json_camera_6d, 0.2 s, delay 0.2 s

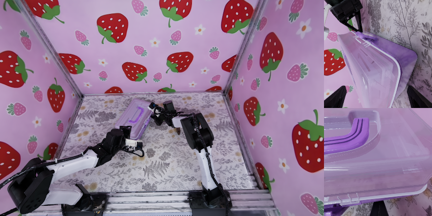R -66 57 1037, -73 0 68, 50 -68 53, 0. L -189 153 891, 27 -25 93, -17 94 31, 91. Camera 900, -3 -63 -78
{"right": {"position": [-0.066, 0.057, 1.037], "rotation": [-0.468, -0.729, -0.499, 0.499, -0.684, 0.532], "gripper": 0.000}, "left": {"position": [-0.189, 0.153, 0.891], "rotation": [0.949, 0.238, -0.208, -0.168, 0.937, 0.305], "gripper": 0.091}}

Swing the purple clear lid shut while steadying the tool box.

{"right": {"position": [-0.066, 0.057, 1.037], "rotation": [-0.468, -0.729, -0.498, 0.499, -0.684, 0.532], "gripper": 0.000}, "left": {"position": [-0.190, 0.173, 0.902], "rotation": [0.949, 0.229, -0.219, -0.172, 0.952, 0.252], "gripper": 0.092}}
